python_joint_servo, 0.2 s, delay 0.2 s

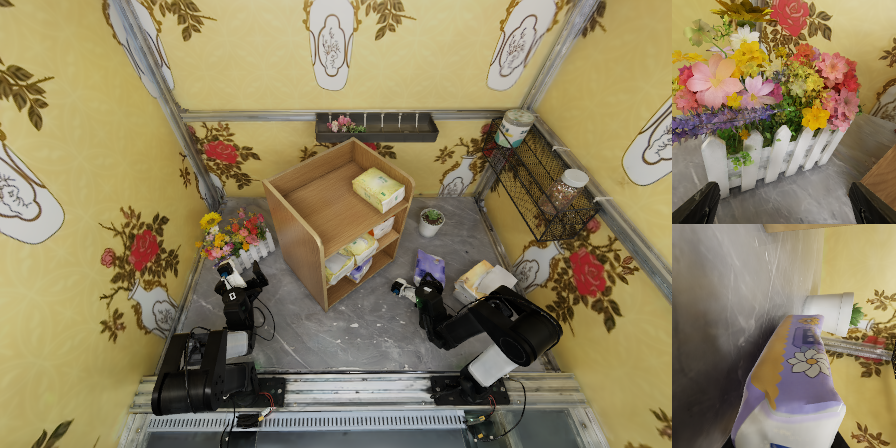R joints 31 94 11 52 42 -68, 318 -248 49, 90 -24 -37, 35 -11 93, 36. L joints 3 75 4 62 -11 -13, 323 359 125, 95 26 -15, 29 -94 20, 89. Camera -128 58 902, 63 0 -77, -1 -100 -1
right.servo_j([0.538, 1.633, 0.197, 0.916, 0.730, -1.195])
right.gripper.move(0.036)
left.servo_j([0.051, 1.307, 0.070, 1.085, -0.192, -0.234])
left.gripper.move(0.089)

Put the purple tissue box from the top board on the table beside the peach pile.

right.servo_j([0.529, 1.654, 0.166, 0.936, 0.731, -1.197])
right.gripper.move(0.000)
